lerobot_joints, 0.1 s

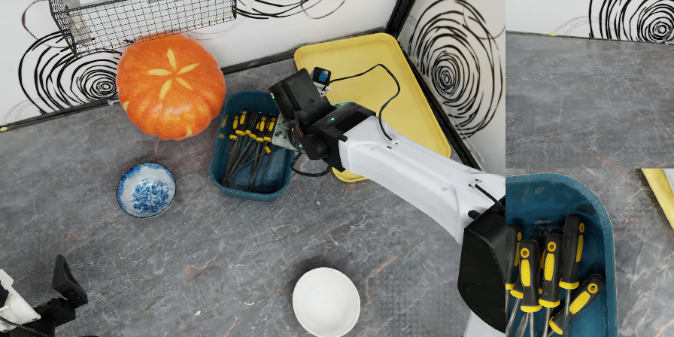R joints 17 115 87 -31 15 47, 488 -200 109, 55 -10 -83, -49 -84 -22, 32. L joints -2 89 12 63 -5 -4, 366 305 119, 97 5 -23, 6 -100 5, 88. Camera 148 -3 754, 41 -13 -90, -31 -95 0
{"right_j1.pos": 17.1, "right_j2.pos": 115.0, "right_j3.pos": 87.2, "right_j4.pos": -31.4, "right_j5.pos": 14.9, "right_j6.pos": 46.9, "right_grip.pos": 36, "left_j1.pos": -1.9, "left_j2.pos": 88.9, "left_j3.pos": 11.8, "left_j4.pos": 63.5, "left_j5.pos": -4.9, "left_j6.pos": -4.0, "left_grip.pos": 100}

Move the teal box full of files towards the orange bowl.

{"right_j1.pos": 13.8, "right_j2.pos": 122.3, "right_j3.pos": 95.4, "right_j4.pos": -42.2, "right_j5.pos": 4.1, "right_j6.pos": 43.5, "right_grip.pos": 38, "left_j1.pos": -1.9, "left_j2.pos": 88.9, "left_j3.pos": 11.8, "left_j4.pos": 63.5, "left_j5.pos": -4.9, "left_j6.pos": -4.0, "left_grip.pos": 100}
